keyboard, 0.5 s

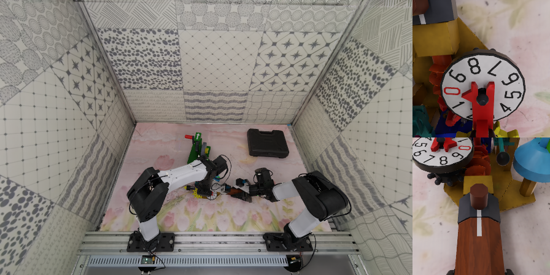R 159 865 339, -86 51 10, 12 1 99, 32. L 7 812 322, -2 100 1, -16 0 -99, 7. Camera 888, 1 77 64, 100 -2 0

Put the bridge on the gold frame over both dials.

R> d15 f12 w21 e7 l5 x32 L> a9 f3 s27 k7 q1 j2 x7
